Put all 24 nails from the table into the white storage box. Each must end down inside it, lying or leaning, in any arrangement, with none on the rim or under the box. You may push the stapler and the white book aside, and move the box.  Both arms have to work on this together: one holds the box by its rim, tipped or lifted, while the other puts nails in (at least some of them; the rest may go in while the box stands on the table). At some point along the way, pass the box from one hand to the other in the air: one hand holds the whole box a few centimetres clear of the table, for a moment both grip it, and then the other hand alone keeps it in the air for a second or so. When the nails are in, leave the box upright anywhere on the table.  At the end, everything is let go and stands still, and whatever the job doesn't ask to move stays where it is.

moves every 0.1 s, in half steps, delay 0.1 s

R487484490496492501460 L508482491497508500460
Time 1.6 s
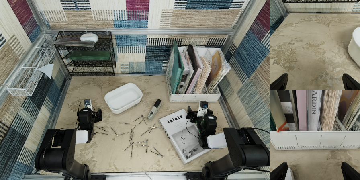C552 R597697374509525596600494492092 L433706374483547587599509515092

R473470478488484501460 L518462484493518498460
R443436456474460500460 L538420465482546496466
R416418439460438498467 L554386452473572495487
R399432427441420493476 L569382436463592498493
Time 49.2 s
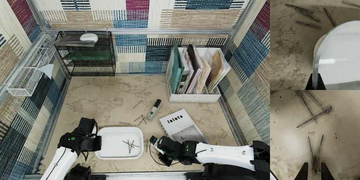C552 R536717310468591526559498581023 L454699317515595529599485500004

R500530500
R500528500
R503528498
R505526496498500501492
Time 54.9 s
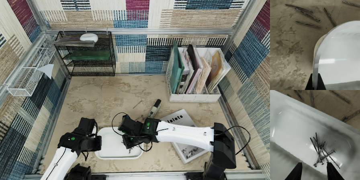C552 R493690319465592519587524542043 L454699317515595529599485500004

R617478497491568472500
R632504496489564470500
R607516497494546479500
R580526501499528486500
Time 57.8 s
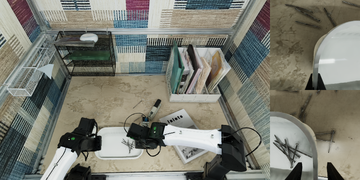C552 R511699318485596525599515503043 L454699317515595529599485500004

R496508495496498495460
R496504495496498495460
R496504495496498495477
R493504495
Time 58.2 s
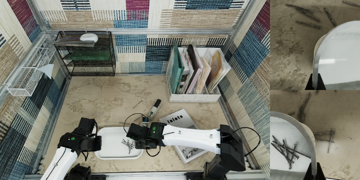C552 R511699318486596525599514503005 L454699317514595529599485500004

R493504495
R493504495
R493504495
R493504495
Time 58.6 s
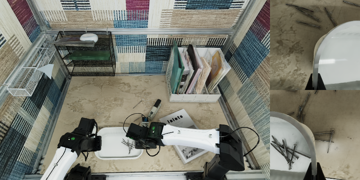C552 R511699318487596525599513502005 L453699317514595529599485500004

R495504497
R496502495
R496502495 L502498503
R496502495 L502498503
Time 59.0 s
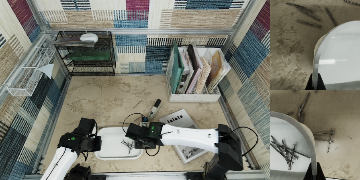C552 R511700318487596524599512502005 L453699317514595528599485501004

R498502497 L502498503
R498502497 L504498505
R498500497 L504498505
L504498505
L504498505
L504496505503502498530
L504496505502502499530
L500472503503502500522
R501490507 L492454493
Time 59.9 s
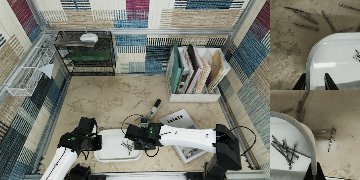C552 R511701317488597522599511504005 L455698318517594531598482500032

R503486510504502505496 L488418491495496507500
R503486510504502505496 L490394490492492506500
R502488509504502505496 L482414506483474508500
R502488509504502505496 L473458514470456511500
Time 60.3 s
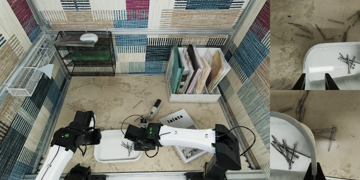C552 R510701317488597522599511504005 L456681323518591538598480499032

R505486496504506505496 L458516541456426512494
R507486487504512502496 L449538565453404511494
R520488461503528500496 L448564569457386511500
R532492437500544497496 L449580565461378508500
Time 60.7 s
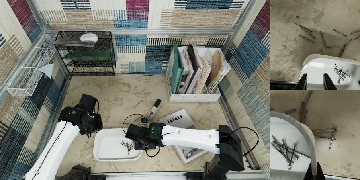C552 R510699316485596523599514502005 L455681334509597524593483532028

R541504422499554496496 L452596556465374504500
R548516425501560494496 L453604557467372500500
R548522447502554493496 L460612549473392501500
R542524467502544493496 L468614538480412500500
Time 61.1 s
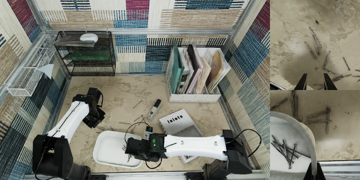C552 R513698304489596525597515484005 L450698346502600507560493580028

R531514488503530495496 L478588517487444503500
R523508500505520493496 L481572495490466503500
R520504502505512493496 L483546478488482504500
R520504502505508493496 L482528471487490506500
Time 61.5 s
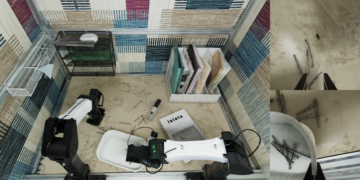C552 R515700300492597525595515471005 L449710353503600506536493593028

R517504502505506493496 L481520466483492508500
R517504502505506493496 L480520462482494509500
R517504502505504493496 L481520459479494509500
R514504502503502495496 L479520458479494509500
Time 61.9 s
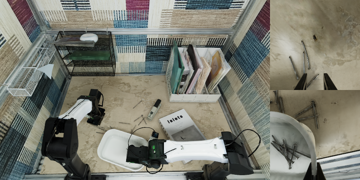C552 R516700301494596526594515469005 L450710355504600509534491593028

R508504501 L481518459481496508500
L483512465485496510500
L487506477491498507500
L493502488495500504500
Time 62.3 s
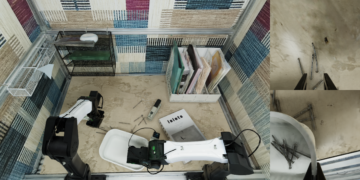C552 R517700301496596528594513468005 L448713350501600502532498595028

L496500495
hold
hold
hold
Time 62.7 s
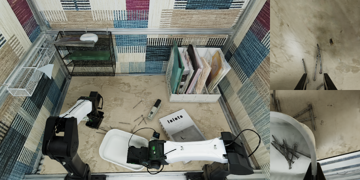C552 R517700301496596528594513468005 L447713349500600500532500595028

hold
L506504508502498499500
L510508513502494499500
L510520513502494499500
L511526514
L508528514
L507530509
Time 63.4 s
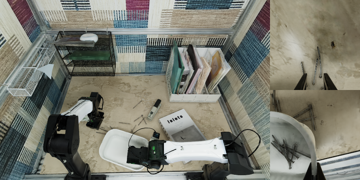C552 R517700301496596528594513468004 L447716349500600498530502595028

L506528511
L507524512
L507522512
L507520512
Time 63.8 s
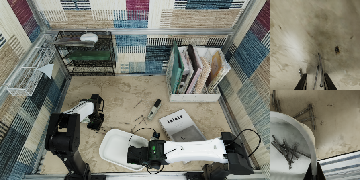C552 R517700301496596528594513468004 L447720349500600498529502596028

L506520511
L506522511
L507522509
L508522507
L506524508503500500472
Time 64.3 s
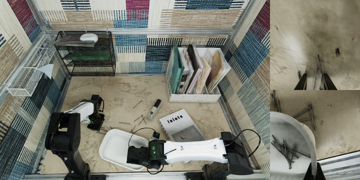C552 R517700301496596528594513468004 L447721349500600498529502596028

L506522508503500500472
L503522498498498501489
L505522496498498501495
L505522496498498501495
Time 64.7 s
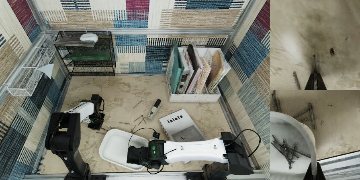C552 R517700301496596528594513468004 L447721351500600501529499596005

L503522495497498500495
L503522495
L503522495
L503522495
L503522495
L505522496
L506522495
L506522495
L505522496
L503498495
L503472495
L505440496
L506410498
L506402508
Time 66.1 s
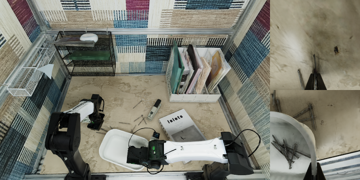C552 R517700301496596528594513468004 L447719350500600498529502596005

L507410505
L505450496
L505482493
L505492496
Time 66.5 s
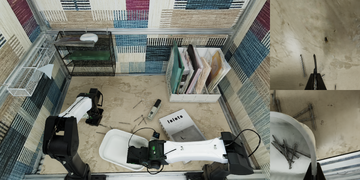C552 R517700301496596528594513468004 L447709351500600499529501596005

L506492501
L504492502
L504492502
L504492502
L504492502
L504492502
L504492502
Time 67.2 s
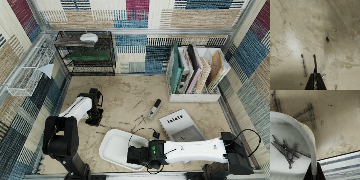C552 R517700301496596528594513468004 L447709351500600499528501596005

L503494500
hold
hold
hold
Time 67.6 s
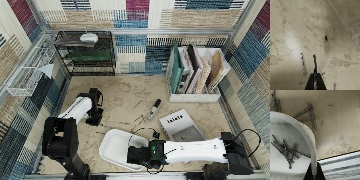C552 R517700301496596528594513468004 L448708351500600500528500596005

hold
L502478499500502500495
L502454499500504500495
L504404499500524500495
L506360501503544500495
L531370468503564500495
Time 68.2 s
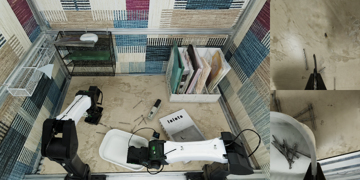C552 R517700301496596528594513468004 L448700351500600500532500595005

L553402425497576502495
L582454375490590503495
L595484359489600506495
L600502355489602506495
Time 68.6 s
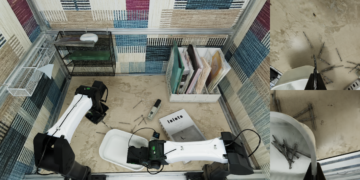C552 R517700301496596528594513468004 L459684341502600504566496575005

L600504365494600505495
L584526393498584504495
L570550412500570503495
L540584453501546504495
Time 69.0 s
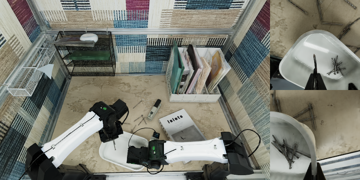C552 R517700301496596528594513468004 L476686316501600499595499530005

L525604490504530499495
L517590515508516497495
L520566525511510494495
L523534530511506491525
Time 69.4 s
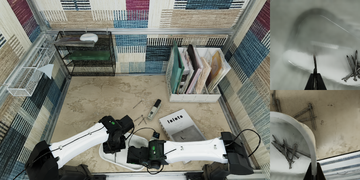C552 R517700301496596528594513468004 L478700309498600496599503514005

L518520526508504494525
L517494528506504498538
L517474528503504500520
L526430546503502500511
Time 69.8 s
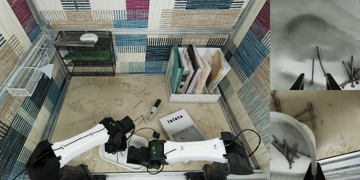C552 R517700301496596528594513468004 L480702311501600499599500513042

L534394562
L546400588504510502500
L549426601502520506500
L555484615506548511500
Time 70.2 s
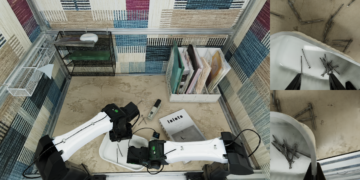C552 R517700301496596528594513468004 L488686323505600504599495512047

L560520628513572510500
L564556630522594505500
L572574637530606497500
L577586640534608488500
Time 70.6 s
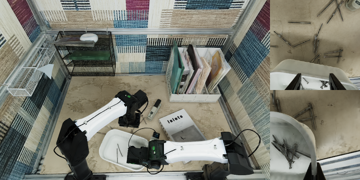C552 R517700301496596528594513468004 L497690339502600506598499481047

L581592645533606484500
L572598624527582486500
L563600600520560487500
L550576567516538488500
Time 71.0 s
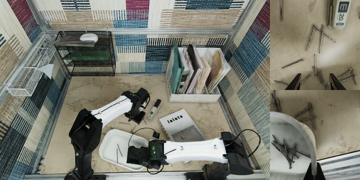C552 R517700301496596528594513468004 L504704356510599513581500441047

L537558544511522489500
L525536529507512489500
L519524524505508491500
L515520519502506493500
